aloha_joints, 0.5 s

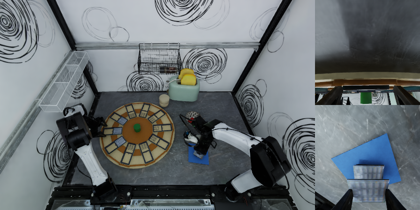R joints 30 89 55 -57 -1 -29, 220 -182 68, 0 0 -100, 84 -54 0, 51. L joints 27 128 94 -70 27 -63, 362 419 39, 6 -50 -87, 100 10 1, 74. Camera -123 66 885, 64 0 -77, 0 -100 0
[0.475, 2.235, 1.649, -1.215, 0.473, -1.097, 0.78, 0.518, 1.548, 0.957, -0.987, -0.018, -0.499, 0.53]

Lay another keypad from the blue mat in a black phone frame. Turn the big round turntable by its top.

[0.423, 2.072, 1.574, -1.254, 0.469, -1.213, 0.79, 0.518, 1.548, 0.958, -0.987, -0.018, -0.499, 0.48]
